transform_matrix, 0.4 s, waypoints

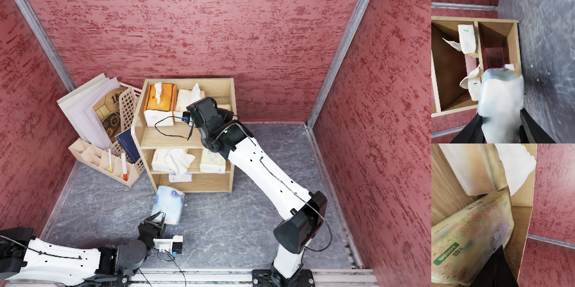R 407 -108 373, 87 -18 -46, 43 -20 88, 0. L 176 98 126, 90 -38 -21, -19 9 -98, 42. Camera -139 -87 905, 64 1 -77, 1 -100 0
right matrix: 0.252 0.429 0.867 0.407 0.963 -0.205 -0.178 -0.108 0.101 0.880 -0.465 0.373; gripper: 0.000
left matrix: -0.389 -0.191 0.901 0.176 -0.921 0.091 -0.378 0.098 -0.010 -0.977 -0.212 0.126; gripper: 0.042

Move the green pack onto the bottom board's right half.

right matrix: 0.244 0.484 0.840 0.343 0.968 -0.176 -0.180 -0.101 0.061 0.857 -0.511 0.363
left matrix: -0.389 -0.191 0.901 0.176 -0.921 0.091 -0.379 0.098 -0.010 -0.977 -0.212 0.126; gripper: 0.036
